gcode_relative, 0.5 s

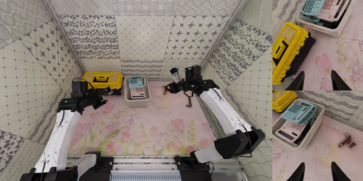R 414 -171 287, 59 43 -68, 54 -84 -8, 49. L 326 264 274, 64 -32 -69, -74 -51 -45, 49. Camera -44 60 799, 63 0 -77, 0 -100 0

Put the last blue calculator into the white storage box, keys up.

T1 G91 G1 X-63.3 Y-70.4 Z-9.1 A-20.2 B-7.8 C15.6 S49.8
T2 G91 G1 X0.0 Y0.0 Z0.0 A0.0 B0.0 C0.0 S49.7
